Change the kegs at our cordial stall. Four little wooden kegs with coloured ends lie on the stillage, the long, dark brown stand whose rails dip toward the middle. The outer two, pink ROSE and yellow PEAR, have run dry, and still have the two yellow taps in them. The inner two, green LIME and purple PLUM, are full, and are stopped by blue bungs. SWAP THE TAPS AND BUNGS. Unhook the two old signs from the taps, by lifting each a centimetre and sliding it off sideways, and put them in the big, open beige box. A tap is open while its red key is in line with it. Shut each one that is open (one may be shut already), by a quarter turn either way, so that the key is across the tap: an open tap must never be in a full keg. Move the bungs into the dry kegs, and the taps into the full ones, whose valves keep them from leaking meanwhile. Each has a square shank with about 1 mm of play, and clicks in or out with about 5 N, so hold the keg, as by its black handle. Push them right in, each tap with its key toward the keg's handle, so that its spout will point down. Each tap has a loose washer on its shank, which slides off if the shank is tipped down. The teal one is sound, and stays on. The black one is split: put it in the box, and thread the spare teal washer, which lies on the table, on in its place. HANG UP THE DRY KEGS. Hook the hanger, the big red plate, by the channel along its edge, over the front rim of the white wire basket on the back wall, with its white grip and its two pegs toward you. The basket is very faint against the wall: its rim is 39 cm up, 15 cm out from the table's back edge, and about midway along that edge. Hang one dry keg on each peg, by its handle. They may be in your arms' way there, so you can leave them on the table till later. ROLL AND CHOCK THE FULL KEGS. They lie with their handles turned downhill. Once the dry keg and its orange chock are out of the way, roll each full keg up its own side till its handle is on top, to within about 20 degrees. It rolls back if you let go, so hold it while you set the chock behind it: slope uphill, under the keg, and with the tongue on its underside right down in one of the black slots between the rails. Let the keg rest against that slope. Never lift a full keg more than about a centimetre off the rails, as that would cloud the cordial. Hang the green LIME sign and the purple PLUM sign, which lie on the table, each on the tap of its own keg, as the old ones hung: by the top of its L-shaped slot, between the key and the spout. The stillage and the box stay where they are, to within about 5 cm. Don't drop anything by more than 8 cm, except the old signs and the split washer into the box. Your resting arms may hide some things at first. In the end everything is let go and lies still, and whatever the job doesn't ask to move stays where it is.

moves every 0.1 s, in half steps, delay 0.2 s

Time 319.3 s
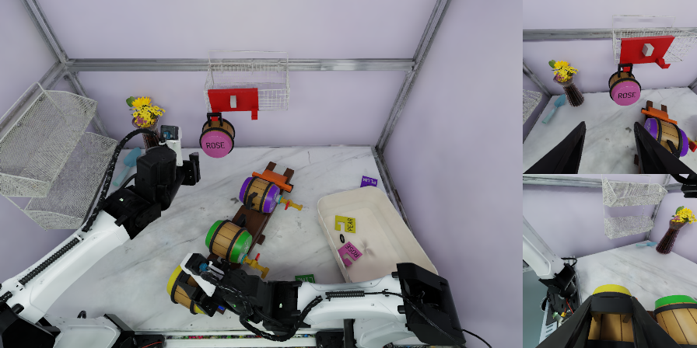C550 R459664309414527544545500589044 L451638377509534594600500490064

L486524439485526505500
L479536429484526508500
L485528442485524507500
L492526450487522506500
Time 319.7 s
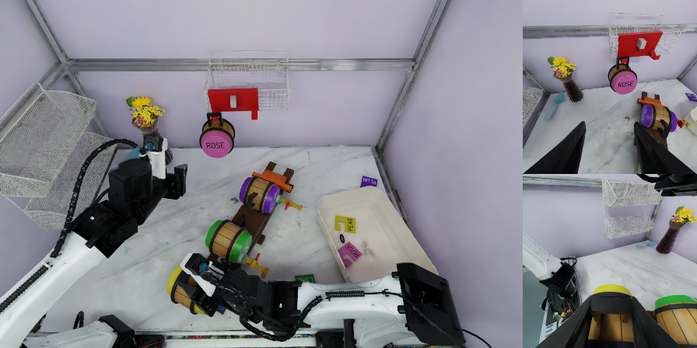C550 R459664309414527544545500589044 L446637369516535592599499483064

L495530459485522507500
L496534461485520507500
L497528465487518504500
L501524470489516504500
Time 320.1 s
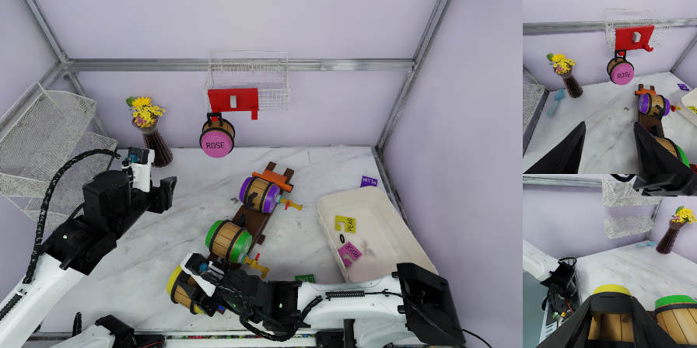C550 R459664309414527544545500589044 L442637360522538590597500476064

L503524478489514504500
L505524482489514504500
L503522484490512503500
L503520482492512502500
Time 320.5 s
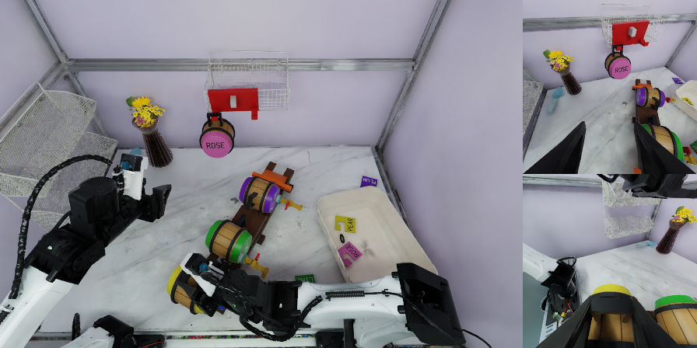C550 R459664309414527544545500589044 L440638356526540588596500471064

L503518482492512502500
L504518488492510502500
L507518496492508502500
L510518499493508504500
